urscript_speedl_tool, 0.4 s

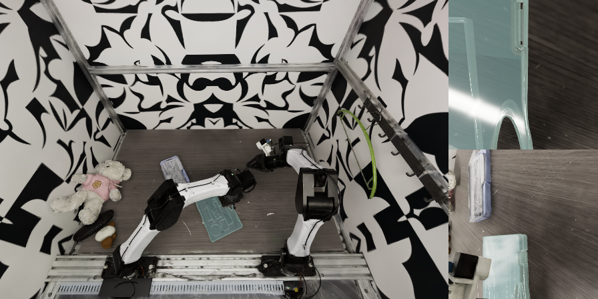R 124 756 507, -81 55 18, 58 77 26, 33. L 25 865 384, -2 98 18, 90 -6 43, 17. Camera 889, 0 78 62, 100 0 0

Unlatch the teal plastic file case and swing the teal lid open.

speedl(in_tool([0.000, 0.000, 0.000, 0.00, 0.00, 0.00]), a=5) # right
rq_move(162) # right
speedl(in_tool([-0.001, 0.001, 0.000, 0.00, 0.00, 0.01]), a=5) # left
rq_move(255) # left
